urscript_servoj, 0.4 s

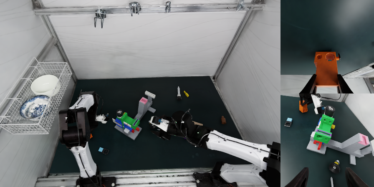R joints 48 70 41 -3 -7 -24, 236 -8 172, 47 71 -52, 88 -37 29, 63. L joints 4 111 79 -75 -19 63, 280 382 63, -31 31 -90, -86 -50 12, 36. Camera -129 82 875, 64 -2 -77, -4 -100 -1
servoj([0.8408, 1.2146, 0.7211, -0.0473, -0.1213, -0.4113]) # right
rq_move(75) # right
servoj([0.0662, 1.9319, 1.3814, -1.3172, -0.3332, 1.0954]) # left
rq_move(153) # left

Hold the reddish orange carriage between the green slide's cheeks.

rq_move(74) # right
servoj([0.0662, 1.9335, 1.3814, -1.3125, -0.3332, 1.0954]) # left
rq_move(179) # left
